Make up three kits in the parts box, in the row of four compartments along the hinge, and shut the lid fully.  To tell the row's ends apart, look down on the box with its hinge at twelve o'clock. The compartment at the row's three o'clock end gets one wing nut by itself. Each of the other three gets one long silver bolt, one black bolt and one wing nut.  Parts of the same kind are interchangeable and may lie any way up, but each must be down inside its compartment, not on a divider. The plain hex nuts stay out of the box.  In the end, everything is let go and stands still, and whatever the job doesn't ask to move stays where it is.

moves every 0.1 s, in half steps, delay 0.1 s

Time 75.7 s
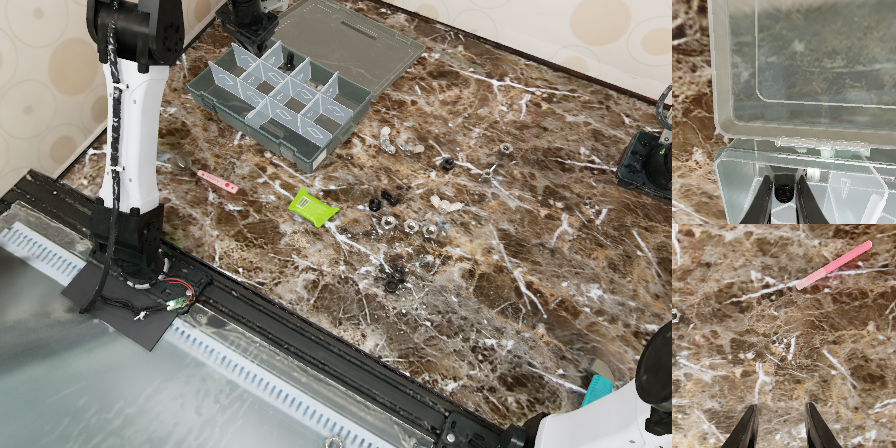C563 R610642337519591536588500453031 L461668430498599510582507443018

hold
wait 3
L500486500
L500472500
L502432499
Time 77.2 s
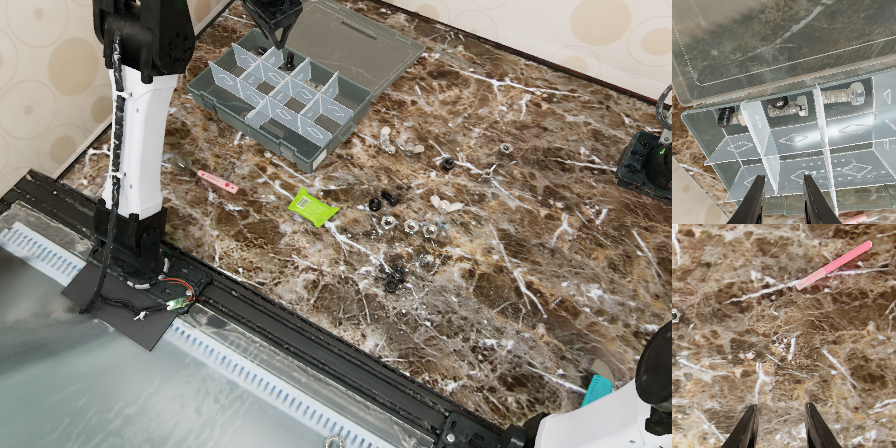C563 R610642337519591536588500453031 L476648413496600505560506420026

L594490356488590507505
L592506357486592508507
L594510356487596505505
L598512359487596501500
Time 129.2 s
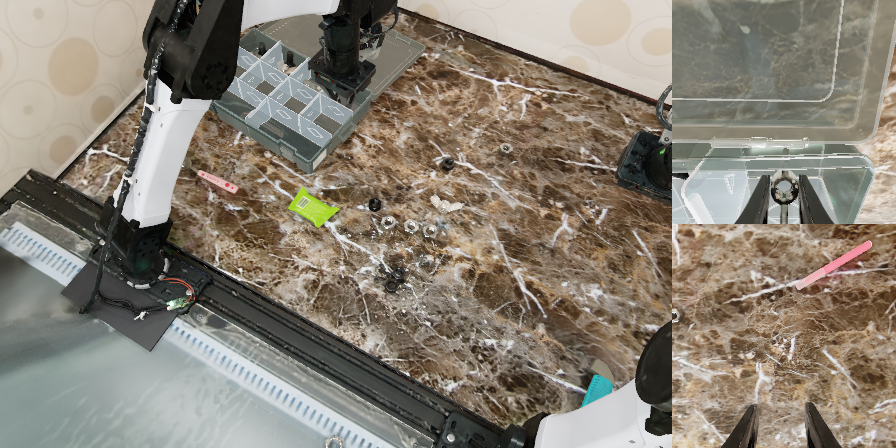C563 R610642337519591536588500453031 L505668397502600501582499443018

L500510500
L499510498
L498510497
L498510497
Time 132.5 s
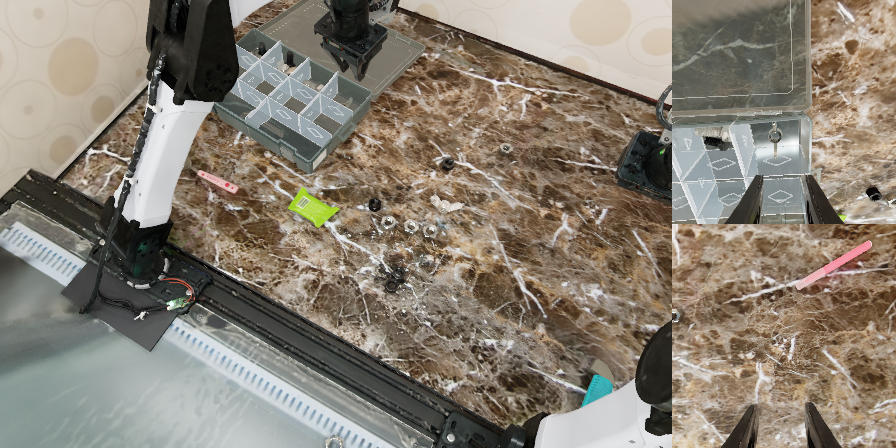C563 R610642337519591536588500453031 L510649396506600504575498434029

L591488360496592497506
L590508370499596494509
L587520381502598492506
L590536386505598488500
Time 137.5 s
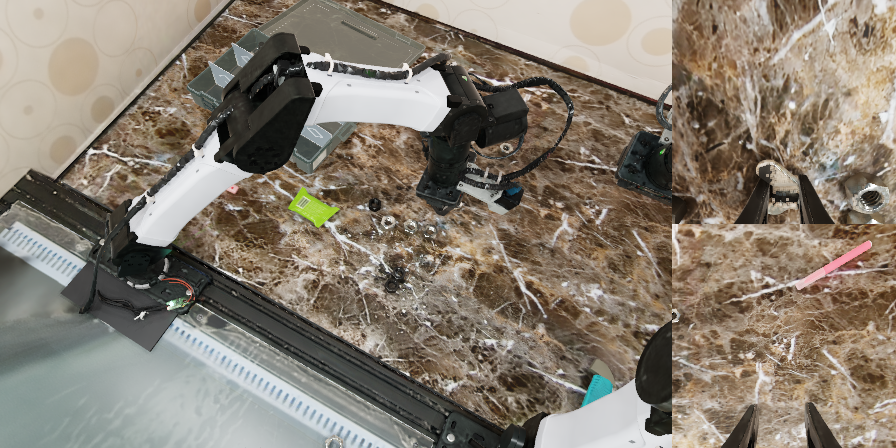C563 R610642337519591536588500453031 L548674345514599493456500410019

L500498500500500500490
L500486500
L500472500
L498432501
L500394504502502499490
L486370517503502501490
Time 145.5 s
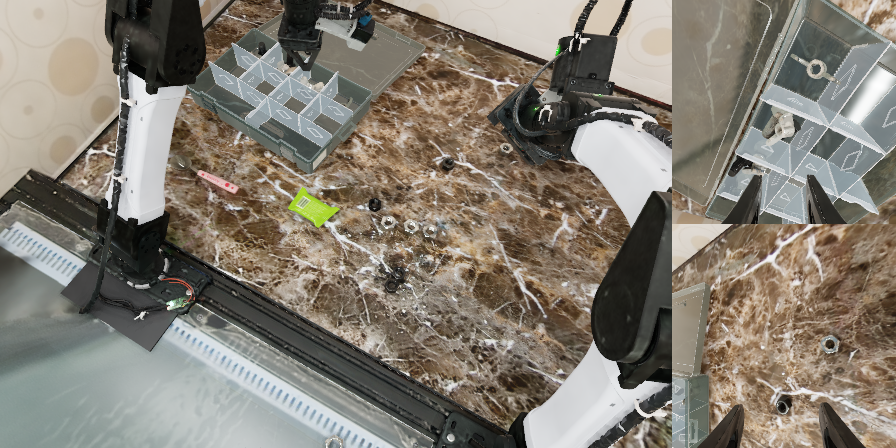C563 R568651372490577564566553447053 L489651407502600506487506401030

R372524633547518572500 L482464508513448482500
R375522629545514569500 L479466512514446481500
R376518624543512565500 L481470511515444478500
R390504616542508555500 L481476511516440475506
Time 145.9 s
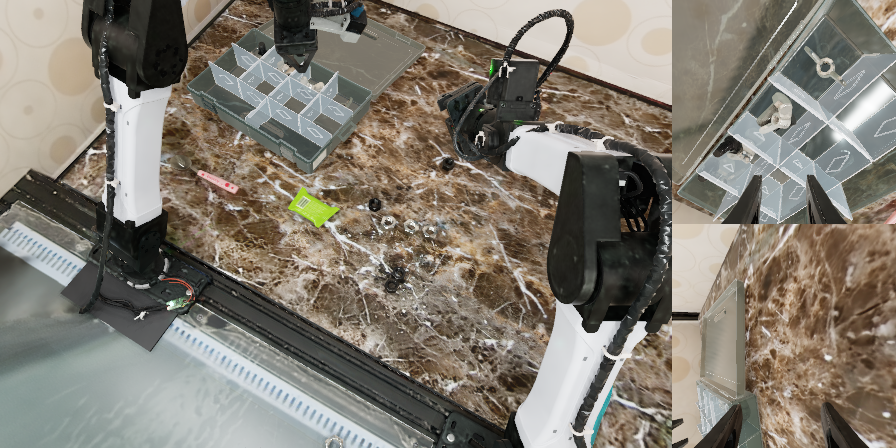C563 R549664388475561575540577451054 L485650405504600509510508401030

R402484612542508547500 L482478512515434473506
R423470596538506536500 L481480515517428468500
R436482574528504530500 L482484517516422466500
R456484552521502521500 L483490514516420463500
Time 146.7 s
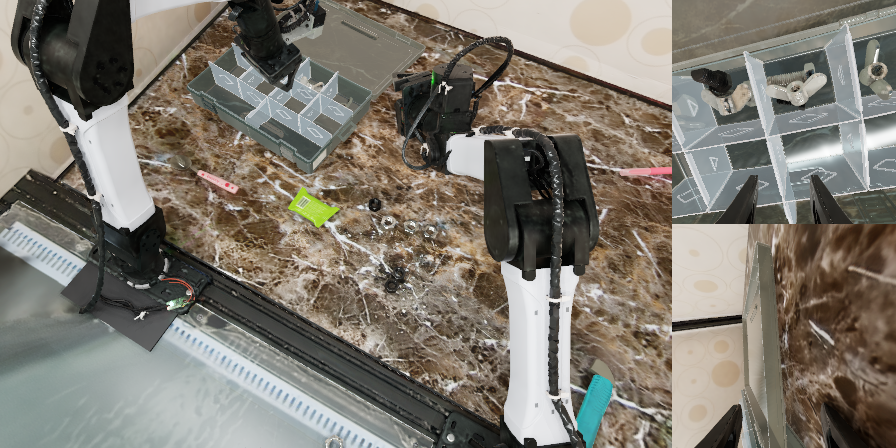C563 R530669407465539585514592464054 L476657400512598518569505428035

R491488512510500501500 L501480527514464476500
R490488510510498501500 L506484527514476481500
R490488510509498500500 L505490525514484483500
R490488510509498500500 L504504523513490486500
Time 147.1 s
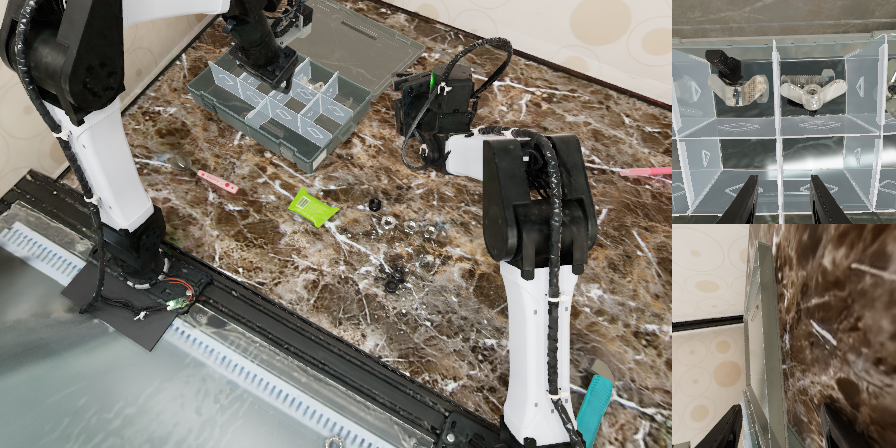C563 R530669408465538586514593465054 L475659400515597521580501439035

R492488507507500501500 L505510525512492489500
R496490505 L506506527512494489500
R501494502 L506502527512494489500
L505498525510496490500
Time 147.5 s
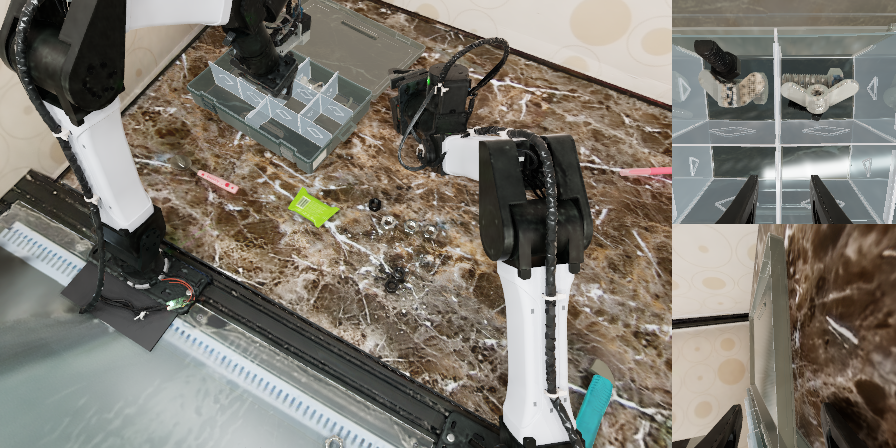C563 R529667409464535587514594468054 L475663400516596523581501441035

L503494521510496492500
L504490523508496493500
L503490521508496493500
L502490520506496494500
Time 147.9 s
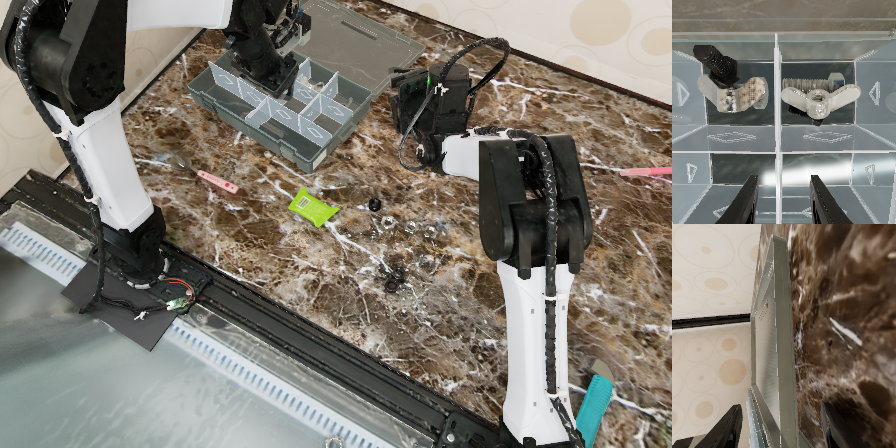C563 R529667409464534587513594468054 L476664401517596524581501441035

L501490518506496494500
L500490516506496494500
L502492512504496495500
L504494507
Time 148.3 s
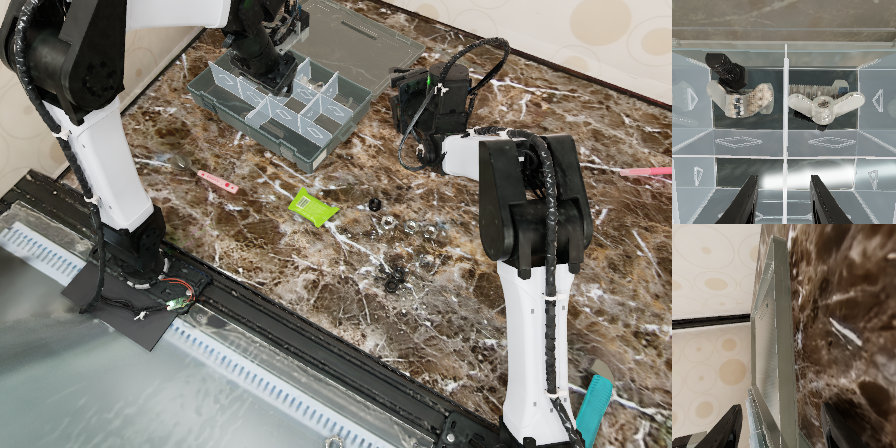C563 R529667409464534587513594468054 L475663402518595526581501442035

L502496503
L501496502
hold
hold
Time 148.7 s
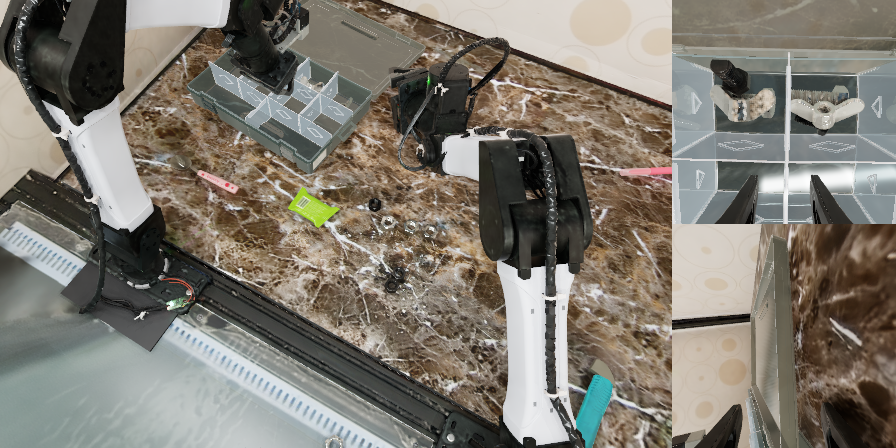C563 R529667409464534587513594468054 L476663403519594527582500443035

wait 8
R500528496495500498500 L500498500500500500465
R501552493490500499500 L500498500500500500465
R496552505490500499500 L500496500500500500485
R493546516492500498500
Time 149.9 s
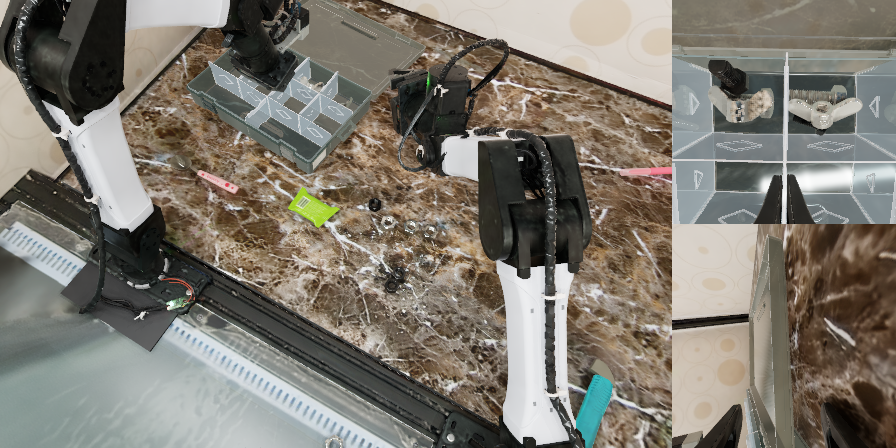C563 R529668409464535587513594468054 L476663403519594527582500442002

R488540527492500498500
R483544530489500497500
R479544532490496494507 L495506496497500502499
R475544532492494493507 L494514490495500503499
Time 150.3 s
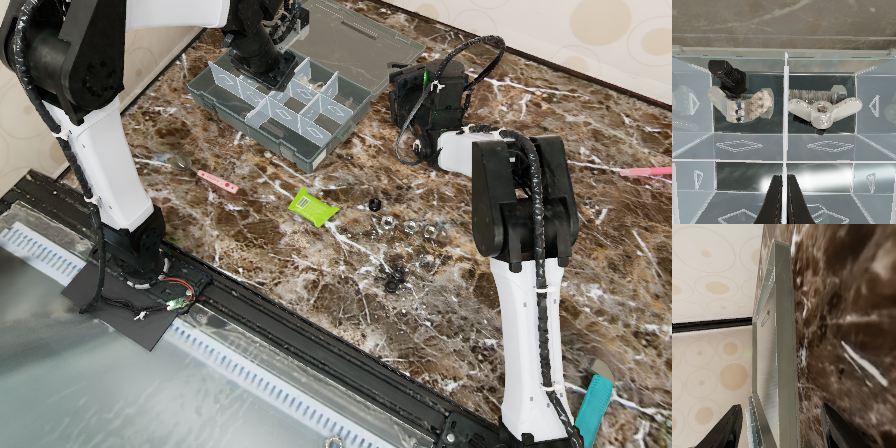C563 R528668415465532588513595471056 L476663403519594527582500442002

R477540529496490489515 L491522484491500505499
R481536527498488485511 L489532481488500507499
R484534525501486481509 L485540476486500508499
R487534526502486478500 L483548470483500510499
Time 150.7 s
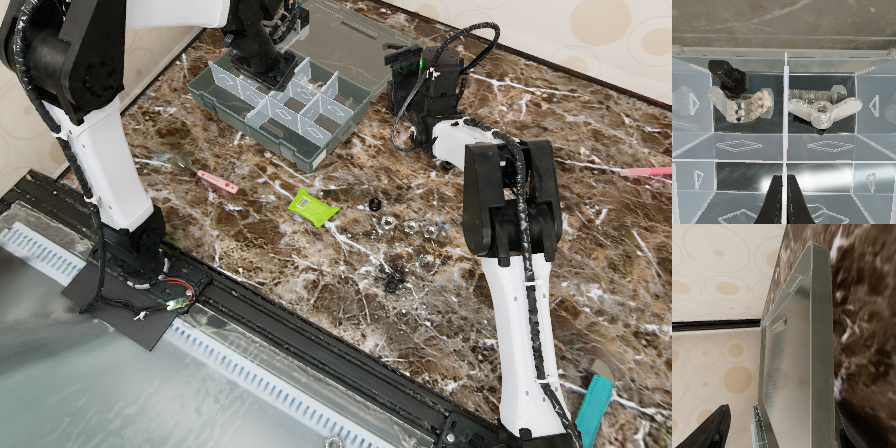C563 R526666422464527589516596477071 L476663403519594527582500442002

R491534521499486482500 L482548471483500510499
R494534517497488483500 L483546470483500510499
R494508510499492487500 L483546470483500510499
R493482504503494489500 L484546468483502510499
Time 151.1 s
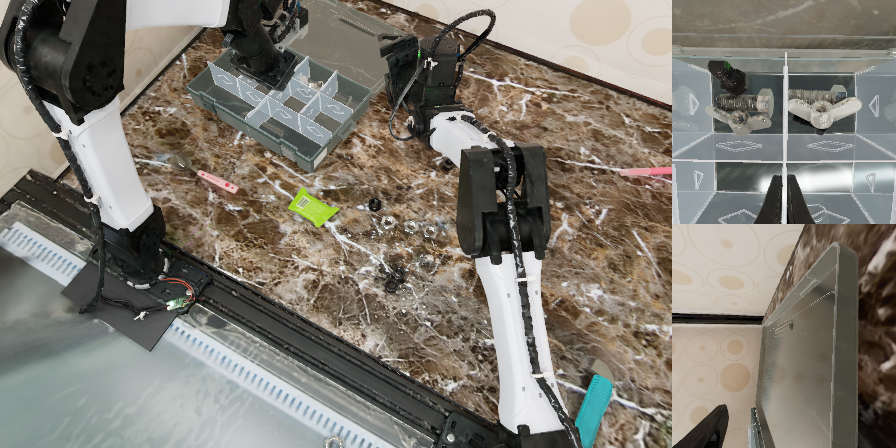C563 R525665427461527588521596481074 L476663403519594527582500443002

R496482500504494491500 L484548468483502511499
R498482501505496493500 L484546468483502511498
R497484502505496493500 L485546469483502510499
R496484500505494493500 L485546469483502510498
R497482502505496493500 L485546469483502510498
R497484502505496493500 L485546469483502510499
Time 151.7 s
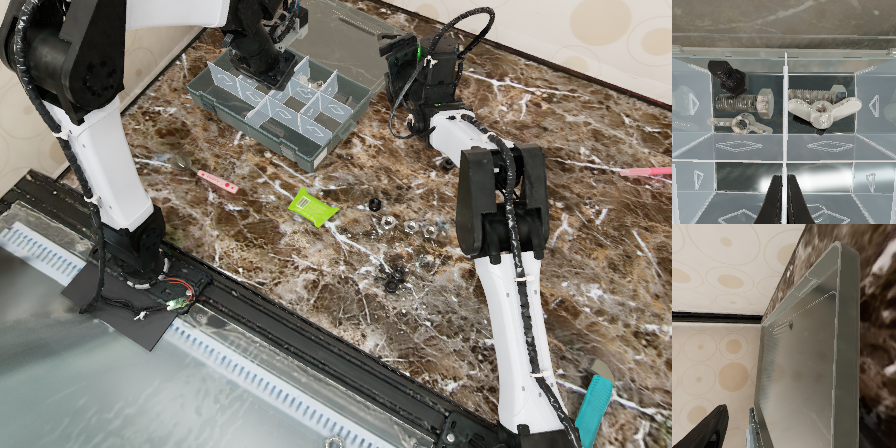C563 R525665427461527588522596481074 L476663403519594527582500443002

R496484500503496494500 L485546469483502510498
R498484501503496496500 L485544469483502510499
R498484501 L485546469483502510499
R498484501 L485546469483502511499
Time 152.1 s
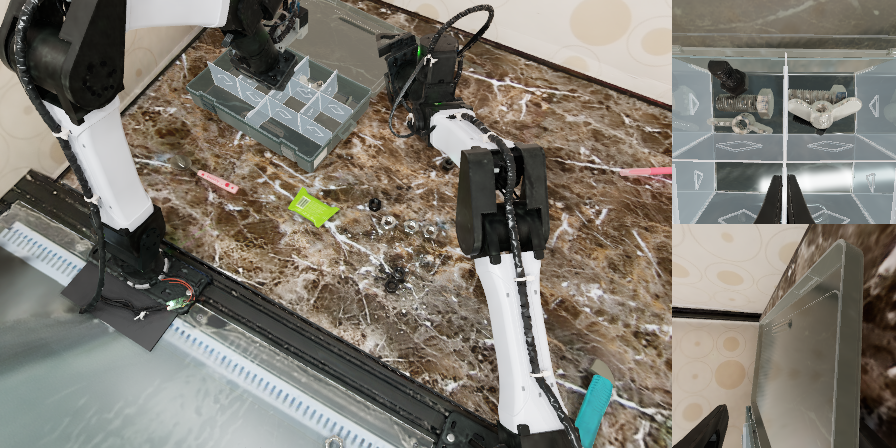C563 R524665427460528587526595482074 L476663403519594527582500443002

R497484502 L485546469483502511499
R498484501 L485544469483502510498
R498484501 L485546469483502510499
R498486501 L487546468483502510498
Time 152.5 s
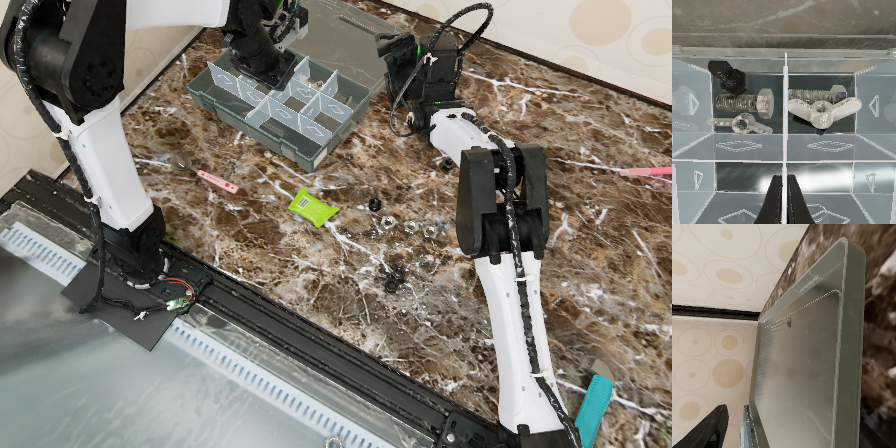C563 R524665427460529587527594482074 L476663403519594527582500443002

R498484501 L485544469483502510499
R499486503 L485546469483502510499
R499486503 L485546469483502510498
R499486503 L485546469483502511498
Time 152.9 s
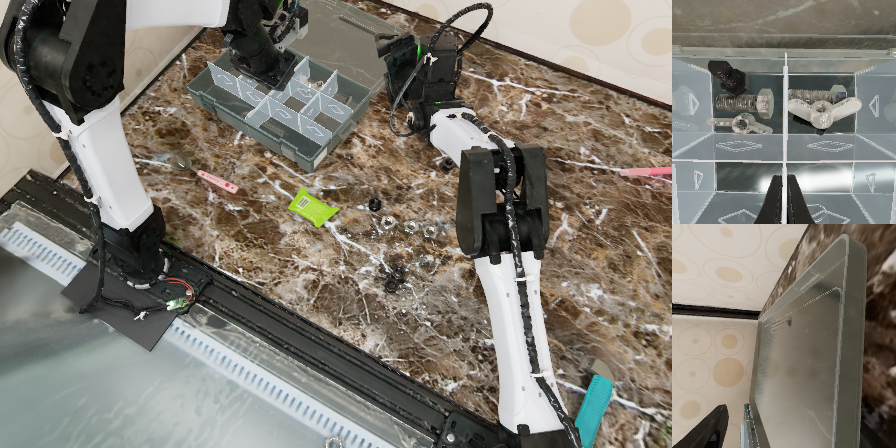C563 R524665427459529587527595481074 L476663403519594527582500443002

R499486503 L485546469483502511498
R499486503 L485546469483502510498
R501486502 L485546469483502510498
R501488502 L487544468483502510499
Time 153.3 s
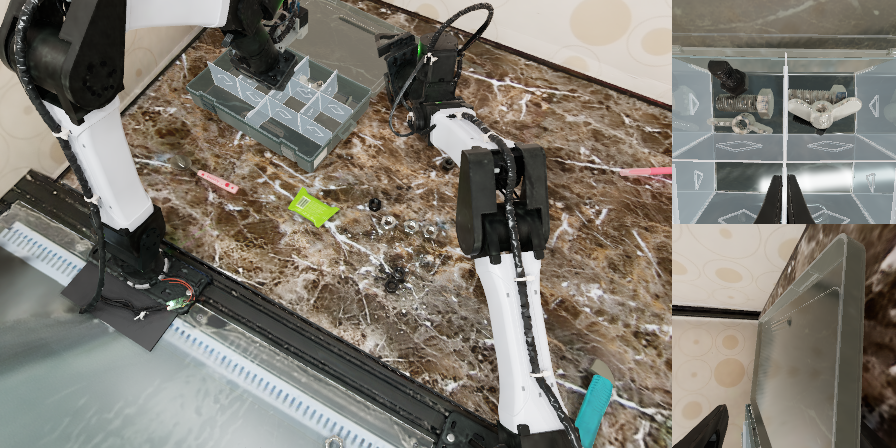C563 R524665427459528587526595481074 L476663403519594527582500443002

R501488502 L485544469483502510499
R501488502 L485546469483502510499
R501488502 L485546469483502510499
R499476507507498496500 L485544469483502510499
R498464513512496493500 L485544469483502510498
R493452513520492482500 L485546469483502511499
R490446510529488470500 L485546469483502511499
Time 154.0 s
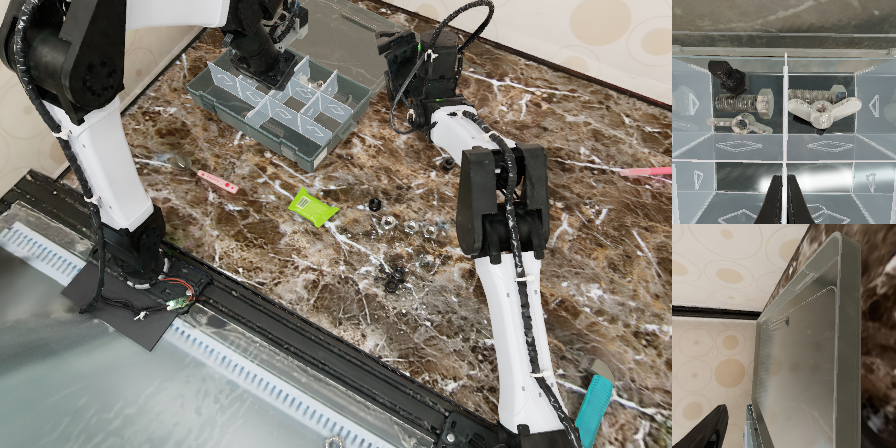C563 R524663427459528587527595481075 L476663403519594527582500443002

R490450506533486461500 L485544469483502510498
R494444506537488456500 L487546468483504510499
R496428505544488452500 L487546468483504510498
R496410505549488452500 L485546469483502510499
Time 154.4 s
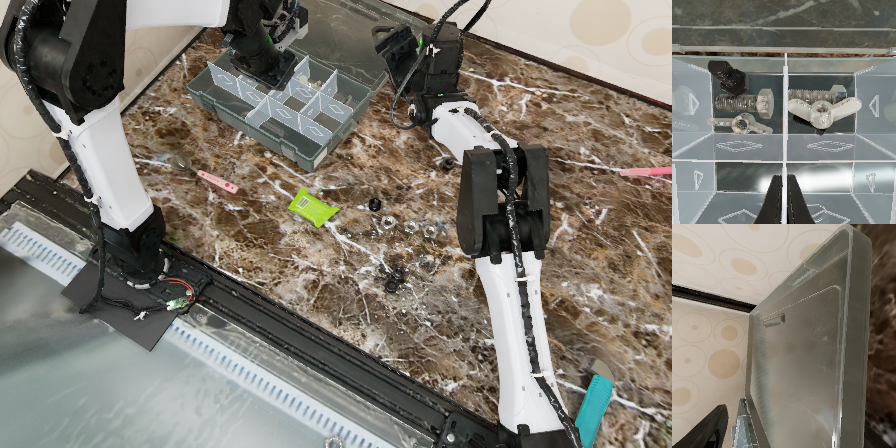C563 R524661428458527586542591492075 L476663403519594527583500444002

R496394505553488452500 L485546469483502511499
R496382505557486455500 L485544469483502511499
R489388497556484453495 L484546468483504510499
R483398489553484452495 L486546467483504510498
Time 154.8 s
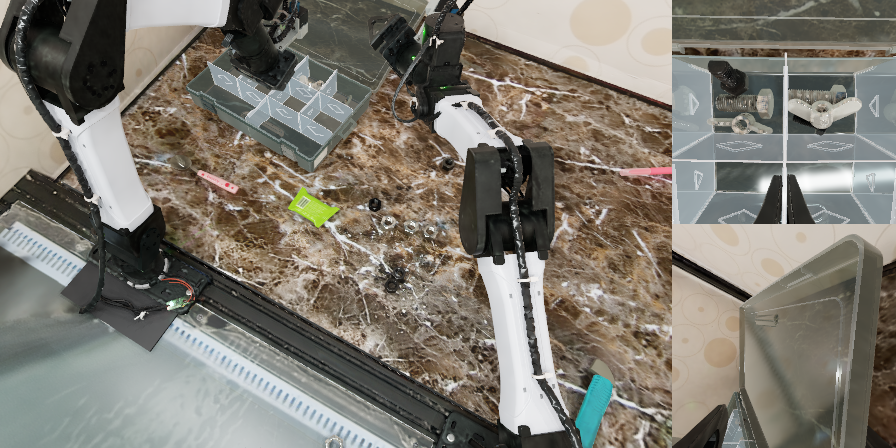C563 R523652428456522587559580510074 L476663403519594527583500444002

R477408479551484451500 L486544467483504510499
R470424471546484451500 L484546468483504510498
R463440466544484451500 L484546468483504510499
R455452461541484450500 L484546468483504511499
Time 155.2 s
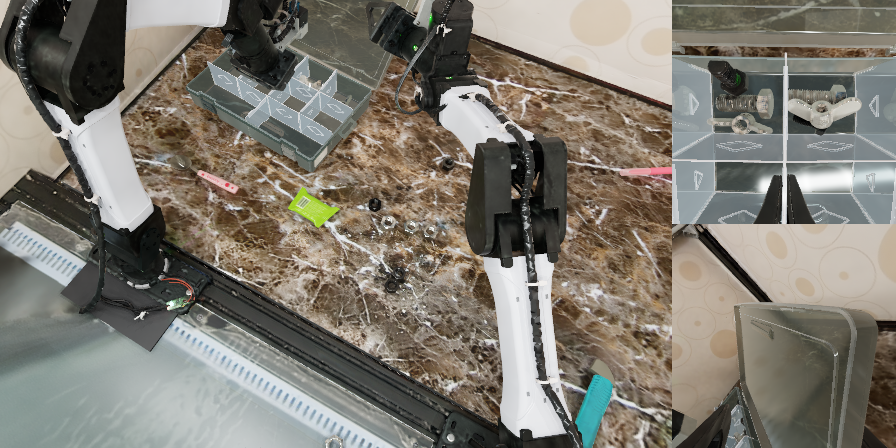C563 R522641426454514588574561529070 L476663403519594527583500444002

R448464456536482450500 L492522482491502505523
R442476454533482448500 L500498496500500500523
R439484452528482448500 L498478492502500499516
R438492450524482448500 L503446501509500495500
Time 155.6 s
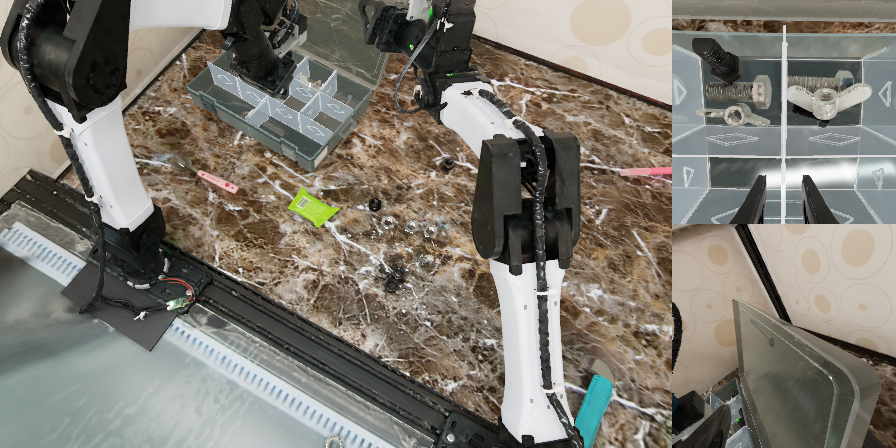C563 R519633421451511587583538541070 L475666401517596523583499444023

R436500446521484447500 L497414495509498495500
R437510444517484447500 L493386492511498496500
R441526439511486446500 L469382481509490495500
R444542437506488444500 L445392467505482497500
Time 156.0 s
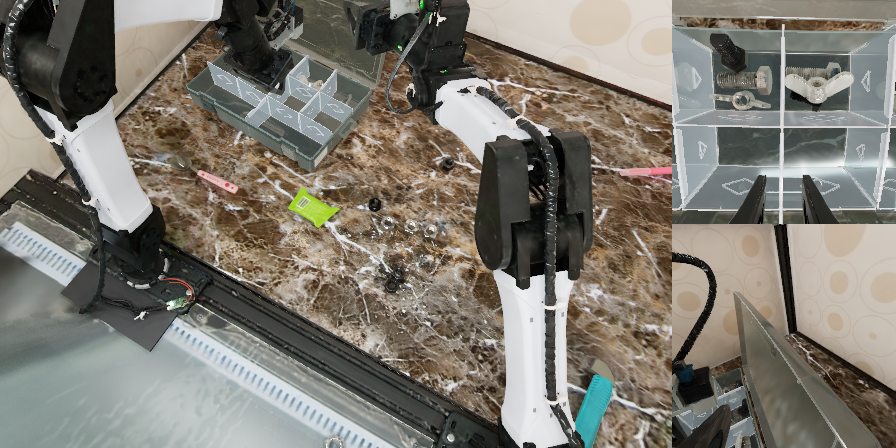C563 R512625414448511585585511551070 L473658399517596523583499445023

R450560434501490440500 L404422439498468501500
R451572433496492438500 L380442420495458503500
R453588423491492434500 L371466412493454504500
R453598416488490429500 L374478414494456506500
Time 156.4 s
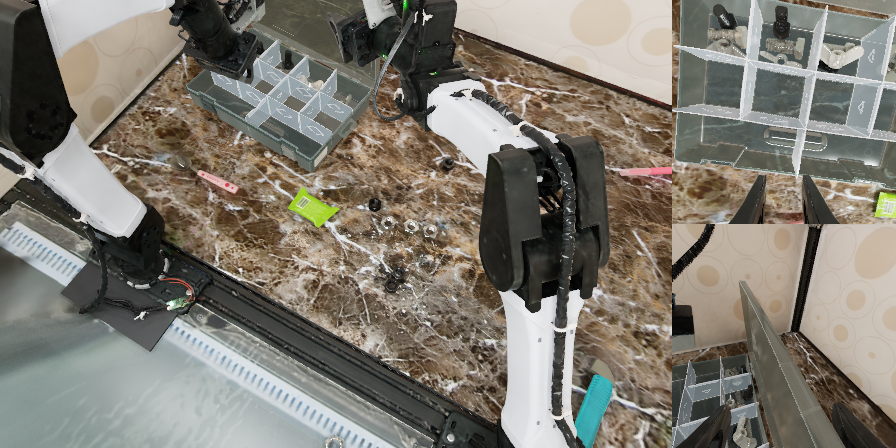C563 R505622405447517583582485555070 L459646390513596525591498459023

R455616406480490427500 L398484431496466505500
R456626401475492422500 L416488444497474504500
R460644399464494424500 L443490463500486504500
R465660396457496423500 L463492475502492503500
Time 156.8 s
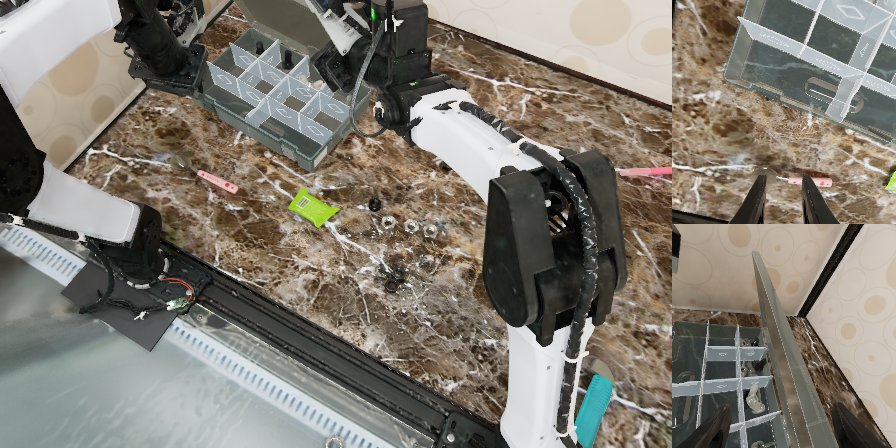C563 R497625392450532581571461559070 L442643379507597523598498479023

R472672396450496427506 L482492487
R482682393447498429506 L491494496
R488684397446498436506 L496494500505504502500
R494680403448496440500 L497494502505504502500
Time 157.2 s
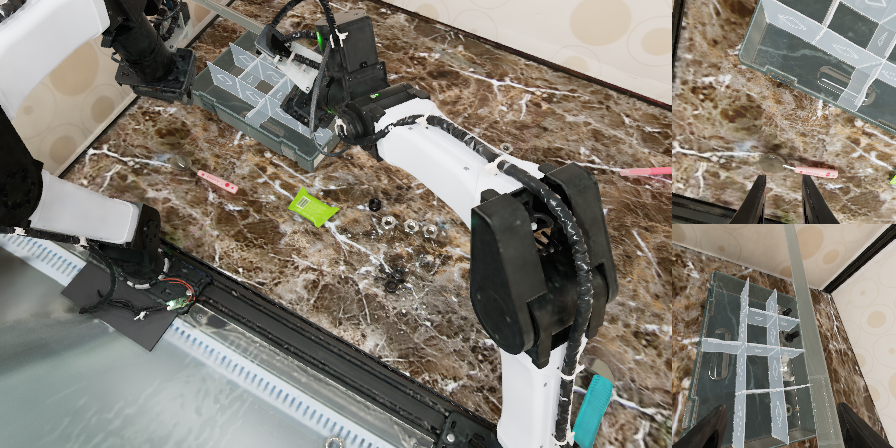C563 R488635380459554574555450567076 L439643377506597522598498483023

R503676414452496447500 L497492502505504502500
R507676425457494451500 L497492502505504502500
R512674439461496458500 L497492504505504502500
R513674445463496463500 L497494504
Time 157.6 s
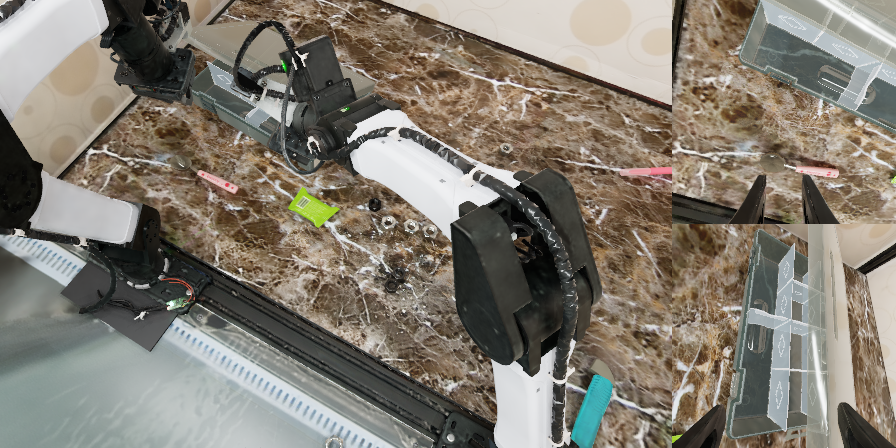C563 R484645371466567566544450574078 L439643377506597523598499482023

R518662454469498469500 L499498503
R520650457474500473500
R522638461476502477500
R520626466477502479500
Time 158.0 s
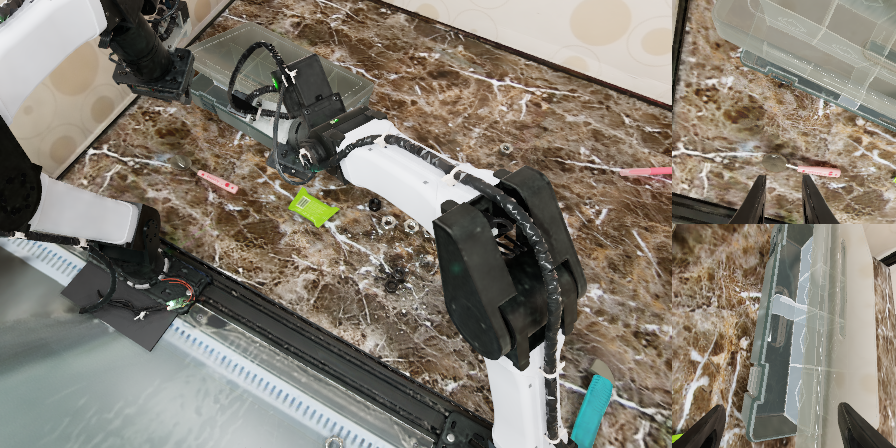C563 R483652368468572562540451577078 L439643377505597524598499481023

R519616469478502480500
R519612469478502480500
R521612468477502479500
R521614468477502479500
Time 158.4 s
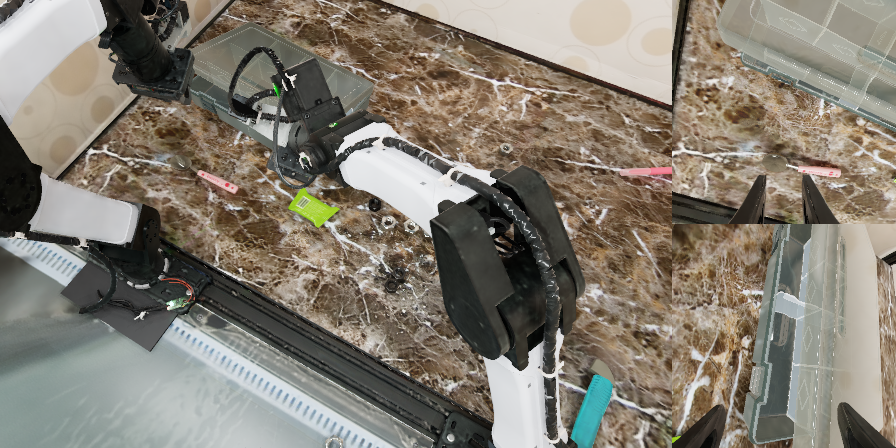C563 R483654368469572562540450577078 L438643377505597524598499481023

R519604469478502480500
R518578474482500485500
R512538484491500491500
R510520490493500495500
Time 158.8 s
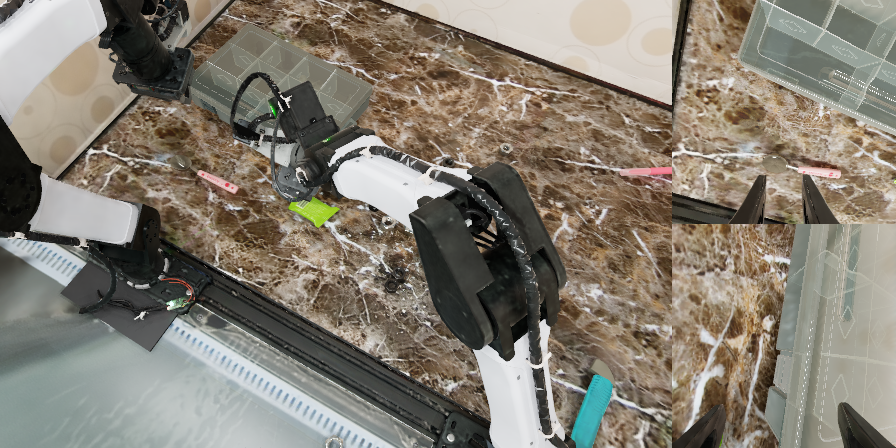C563 R485665365474578558537453580078 L439643377505597524598500481023

R510520490493500495500
R509518491494500497500
R509518491494500497500
R509518491494500497500
R509506491494500497500
R509492491494500497500
R509466488494502497500
R508438489494502497500
R510414476
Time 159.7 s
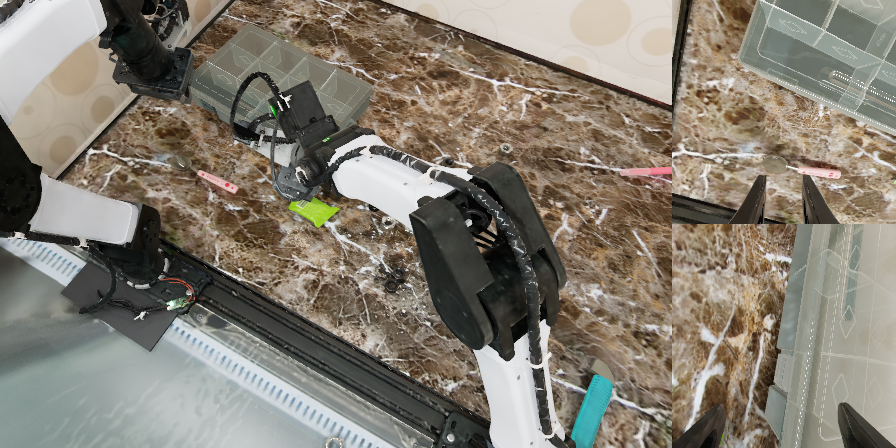C563 R485665365475579556536453581078 L439643377505597524598500481023

R509392467
R506380462506502506500
R497368465513500511500
R490380478517500514500
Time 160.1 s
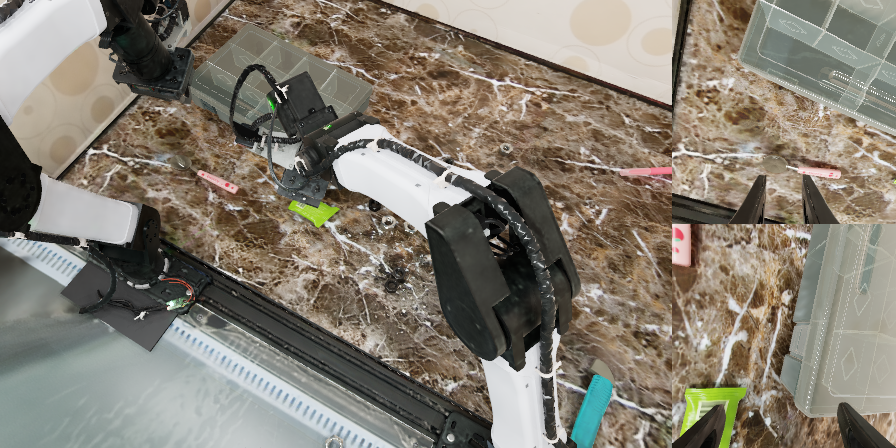C563 R489660358480585549533459585078 L439643377505597524598500481023

R492404486516502512500
R492428498513502511500
R490440503512502509500
R489436509513502511500
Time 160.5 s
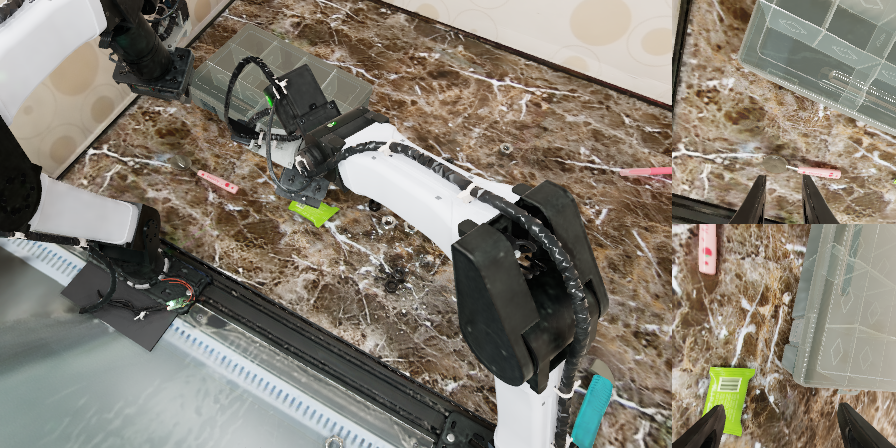C563 R489654354479584549533459585078 L439643377505597524598500481023

R486432512516502512500
R484432513517502514500
R484430516517502514500
R484434516517500514500
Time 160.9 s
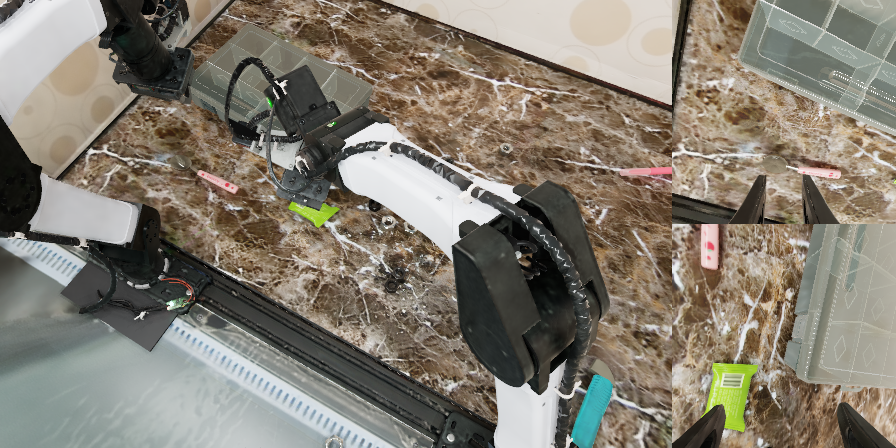C563 R489653353480585549533459585078 L439643377505597524598500481023

R485446515515500510500
R488464516511500508500
R489480513507500505500
R493492508
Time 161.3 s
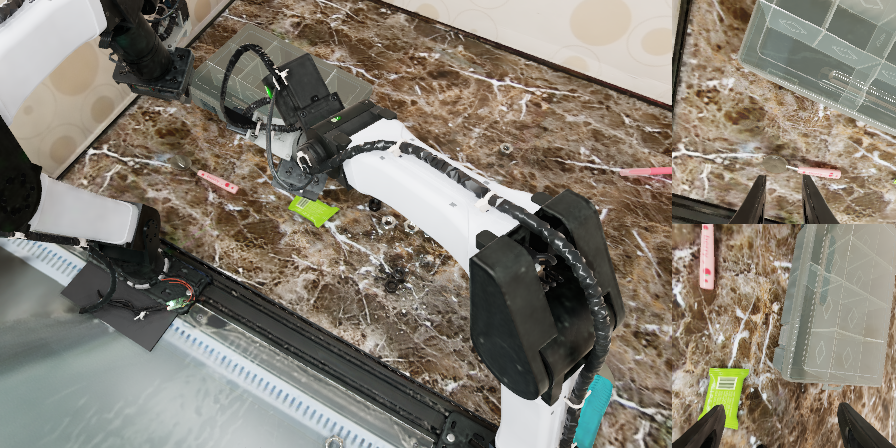C563 R488647354476581554535456582078 L439643377505597524598500481023

R497498504
hold
hold
hold
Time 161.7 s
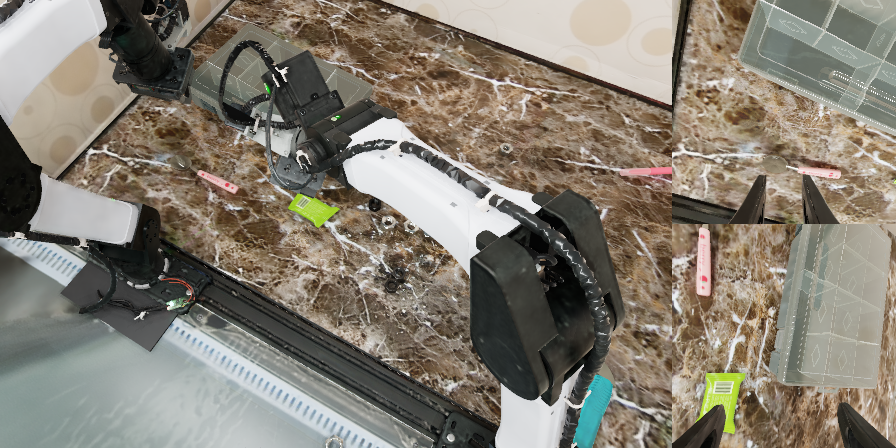C563 R487646355476580555536455582078 L439643377505597524598500481023

hold
hold
hold
hold
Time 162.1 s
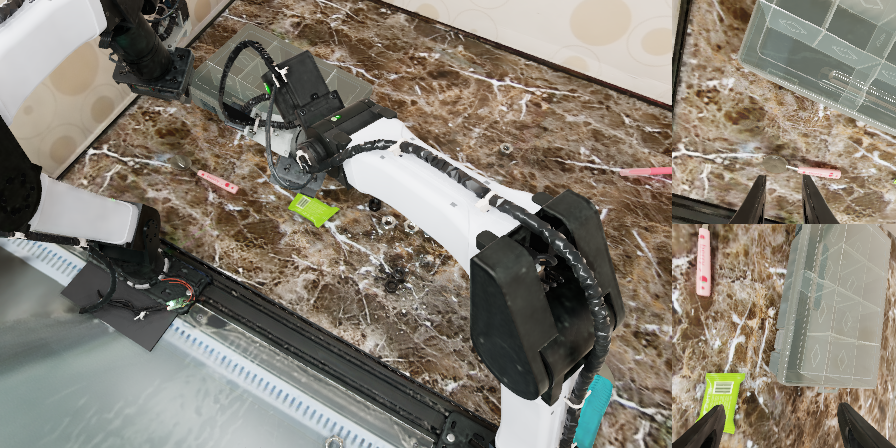C563 R487646355476580555536455582078 L439643377505597524598500481023

hold
hold
hold
hold
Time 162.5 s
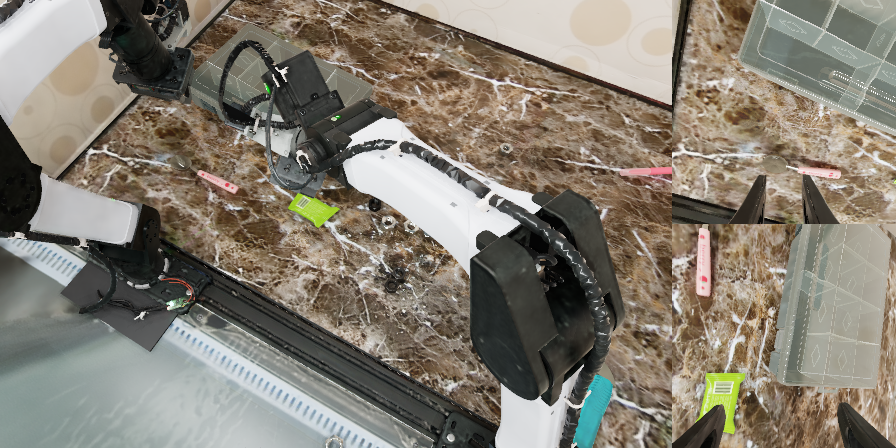C563 R487646355476580555536455582078 L439643377505597524598500481023

hold
hold
hold
hold
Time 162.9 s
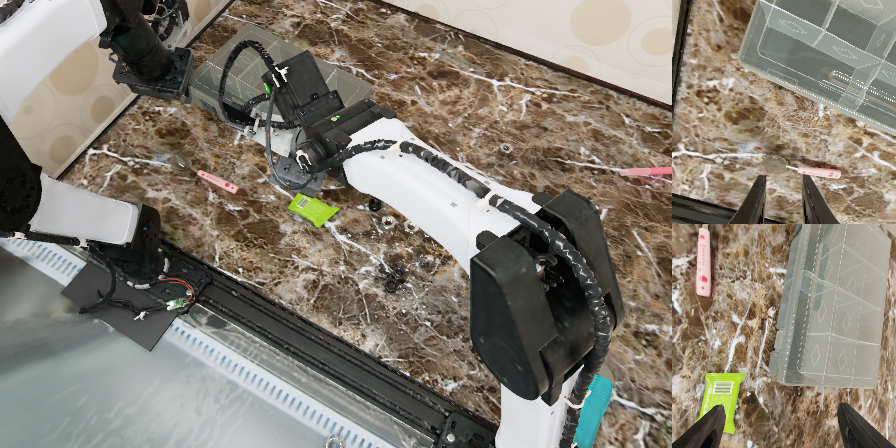C563 R487646355476580555536455582078 L439643377505597524598500481023

done
